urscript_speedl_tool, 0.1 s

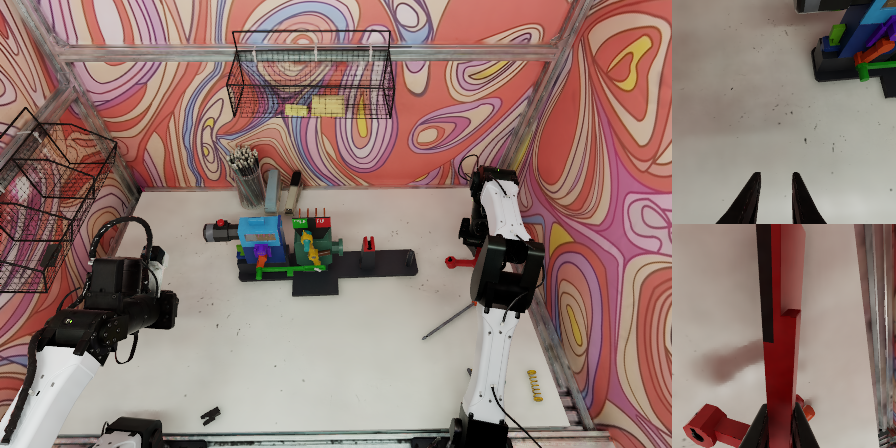R 368 811 581, 17 98 -8, 91 -19 -37, 16. L -344 700 379, 3 79 61, 100 1 -7, 22. Camera 880, 0 77 64, 100 0 0

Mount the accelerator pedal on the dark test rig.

speedl(in_tool([0.205, -0.070, -0.131, 0.11, 1.13, 0.14]), a=5) # right
rq_move(255) # right
speedl(in_tool([0.000, 0.000, 0.000, 0.00, 0.00, 0.00]), a=5) # left
rq_move(194) # left
